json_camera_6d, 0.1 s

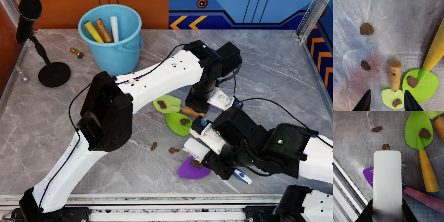R 113 124 663, -39 25 89, 64 -62 46, 32. L 105 -23 778, 7 35 93, -42 86 -29, 46. Camera 720, 0 -55 -84
{"right": {"position": [0.113, 0.124, 0.663], "rotation": [-0.660, -0.746, -0.087, 0.639, -0.619, 0.457], "gripper": 0.032}, "left": {"position": [0.105, -0.023, 0.778], "rotation": [0.903, 0.376, -0.209, -0.424, 0.858, -0.289], "gripper": 0.046}}

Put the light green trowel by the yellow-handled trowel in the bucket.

{"right": {"position": [0.113, 0.124, 0.663], "rotation": [-0.661, -0.746, -0.087, 0.639, -0.619, 0.457], "gripper": 0.000}, "left": {"position": [0.105, -0.011, 0.780], "rotation": [0.927, 0.322, -0.191, -0.371, 0.857, -0.358], "gripper": 0.047}}
